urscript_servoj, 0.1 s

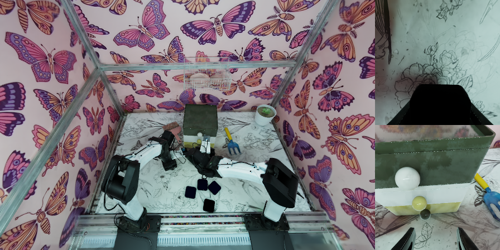R joints 58 102 65 -15 54 46, 339 -27 148, 87 -12 -48, -15 -99 -2, 51. L joints -21 99 63 -49 9 49, 290 164 56, 4 -19 -98, -94 -34 2, 57. Camera -105 61 898, 63 0 -78, -1 -100 -2
servoj([1.0038, 1.7842, 1.1396, -0.2603, 0.9404, 0.8111]) # right
rq_move(115) # right
servoj([-0.3626, 1.7230, 1.1020, -0.8476, 0.1518, 0.8546]) # left
rq_move(98) # left

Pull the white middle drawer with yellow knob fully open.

servoj([1.0276, 1.8534, 1.1404, -0.1344, 0.9277, 0.7856]) # right
rq_move(116) # right
servoj([-0.2740, 1.6774, 1.1605, -0.9643, 0.1932, 1.1063]) # left
rq_move(213) # left
